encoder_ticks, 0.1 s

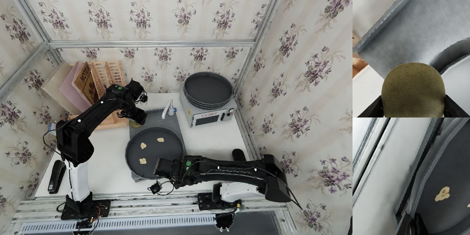R joints 73 68 48 -53 16 -50, 106 -83 111, 35 21 -91, 77 49 41, 5. L joints -30 118 114 -74 0 2, 381 85 162, 18 -9 -98, -52 -85 -2, 68. Camera -151 -71 844, 62 -6 -78, -7 -100 2
2883,2821,2590,1450,2228,1477,5,1706,3392,3346,1202,2048,2069,68

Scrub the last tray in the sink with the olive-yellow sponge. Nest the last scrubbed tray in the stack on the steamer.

2883,2821,2590,1450,2228,1477,0,1661,3306,3270,1229,2097,2191,28
